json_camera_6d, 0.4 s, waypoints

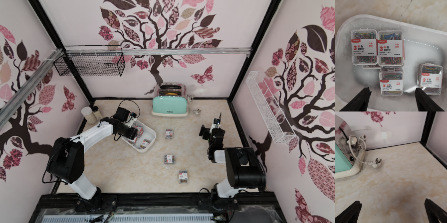R 270 102 938, 12 -49 87, 99 17 -4, 93. L -228 135 930, 17 31 93, 91 32 -27, 63. Camera 899, -1 -64 -77
{"right": {"position": [0.270, 0.102, 0.938], "rotation": [0.125, -0.857, -0.499, 0.985, 0.167, -0.040], "gripper": 0.093}, "left": {"position": [-0.228, 0.135, 0.930], "rotation": [0.379, -0.895, 0.234, 0.910, 0.315, -0.269], "gripper": 0.063}}

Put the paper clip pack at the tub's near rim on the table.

{"right": {"position": [0.270, 0.102, 0.938], "rotation": [0.125, -0.857, -0.499, 0.985, 0.167, -0.040], "gripper": 0.093}, "left": {"position": [-0.233, 0.146, 0.929], "rotation": [0.385, -0.884, 0.264, 0.911, 0.318, -0.264], "gripper": 0.063}}
